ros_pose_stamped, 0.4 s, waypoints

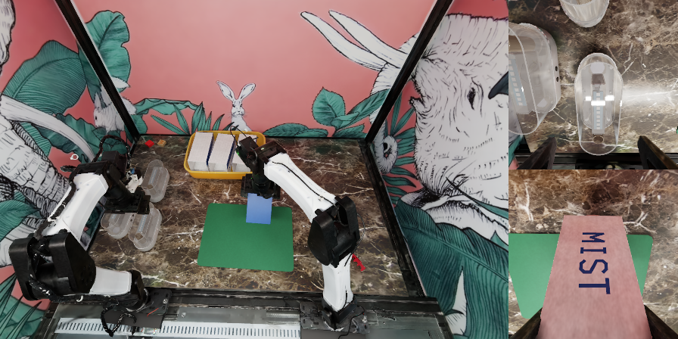R 323 -57 169, 13 3 -99, 1 -100 -3, 79. L 241 358 146, 8 2 -100, 5 -100 -2, 80. Camera -106 -73 878, 60 5 -80, 8 -100 0
right_pose: {position: {x: 0.3235, y: -0.0573, z: 0.1687}, orientation: {x: -0.998, y: -0.003, z: -0.067, w: 0.014}}
right_gripper: {position: 0.0788}
left_pose: {position: {x: 0.2413, y: 0.3580, z: 0.1461}, orientation: {x: -0.999, y: -0.026, z: -0.038, w: 0.009}}
left_gripper: {position: 0.0796}

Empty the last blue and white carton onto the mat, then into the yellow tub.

right_pose: {position: {x: 0.3347, y: -0.0642, z: 0.1776}, orientation: {x: -1.000, y: -0.005, z: 0.003, w: 0.000}}
right_gripper: {position: 0.0749}
left_pose: {position: {x: 0.2411, y: 0.3580, z: 0.1462}, orientation: {x: -0.999, y: -0.026, z: -0.038, w: 0.009}}
left_gripper: {position: 0.0802}
